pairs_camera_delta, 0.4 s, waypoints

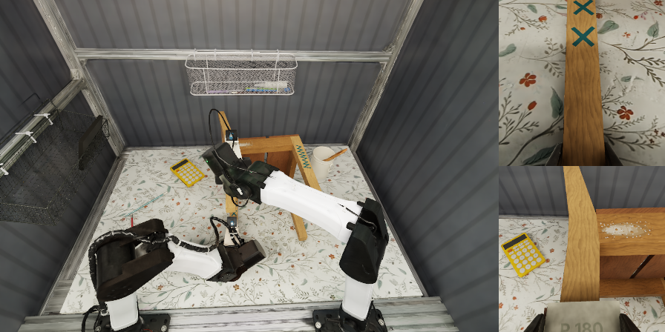R -53 -6 727, -11 -27 96, 99 -7 9, 54. L -56 265 826, -4 -13 99, 100 -1 4, 28. Camera 805, 2 -68 -73

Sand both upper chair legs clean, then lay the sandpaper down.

R: position x=-4 y=-22 z=+50 rotation rx=-2.9 ry=+0.5 rz=-3.0 grip=-4 | L: grip=-9
